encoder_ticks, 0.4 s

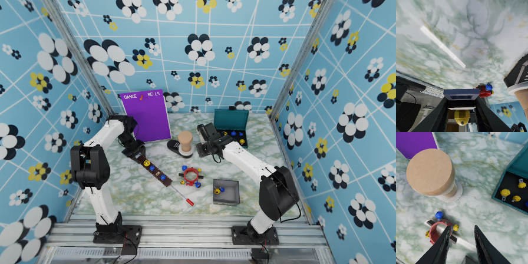R joints 34 94 75 -37 2 9, 360 -72 159, 48 29 -83, 42 -90 -7, 42. L joints -2 113 96 -85 17 -52, 322 247 115, -23 -28 -93, 79 -62 -1, 40. Camera -110 -53 880, 63 1 -78, 1 -100 0
2431,3120,2904,1631,2065,2149,42,2030,3335,3135,1084,2238,1456,40

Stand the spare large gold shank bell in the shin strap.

2341,3203,3000,1564,2044,2118,43,2030,3335,3135,1084,2238,1456,0
